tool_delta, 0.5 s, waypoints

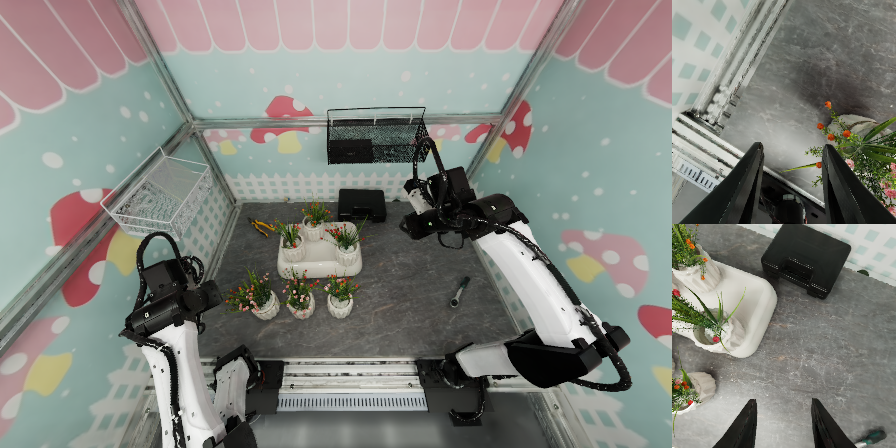R 211 478 392, -25 80 55, 91 -1 42, 39. L -369 599 224, -27 86 44, 86 0 52, 39. Camera 796, 0 77 63, 100 0 0

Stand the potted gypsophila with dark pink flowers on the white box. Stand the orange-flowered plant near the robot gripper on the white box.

R499500499500500500501 L503501499499502500501
